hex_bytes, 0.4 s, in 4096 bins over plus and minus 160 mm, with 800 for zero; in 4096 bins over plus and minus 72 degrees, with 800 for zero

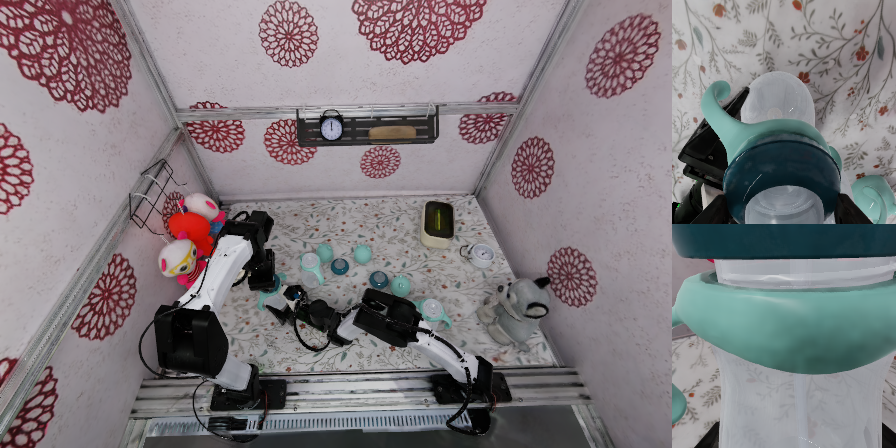R -210 849 403, -88 1 47, 47 0 88, 76. L -216 735 405, 2 100 7, -15 -7 99, 61. Camera 895, -1 76 64, 100 2 0

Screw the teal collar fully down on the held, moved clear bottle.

7F38037FA8047FF7FE50A80E7F480A7FD7F97F52F2
